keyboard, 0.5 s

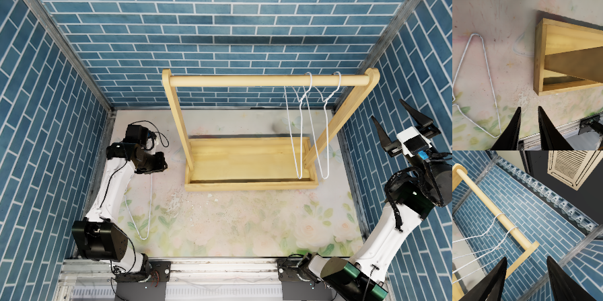R 383 467 331, -53 -24 81, 67 -70 24, 59. L -240 868 360, 27 94 21, 96 -28 4, 26. Camera 1038, 1 90 44, 100 -1 0

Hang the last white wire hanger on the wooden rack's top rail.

R> x1 L> a38 f32 w28 k4 j6
